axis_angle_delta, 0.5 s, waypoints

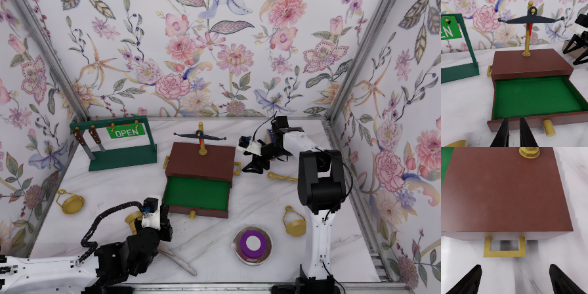R 452 -154 66, 14 70 -70, 99 -13 6, 73. L 223 116 140, 95 -20 -24, -20 -98 1, 12. Camera -144 -53 865, 64 0 -77, -1 -100 0

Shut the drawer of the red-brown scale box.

right position: -1.0 0.1 -0.9; rotation: 0.09 1.00 0.04 3.7; gripper: 7.3
left position: -1.7 -6.4 -2.5; rotation: -0.22 0.01 0.98 1.6; gripper: 1.2
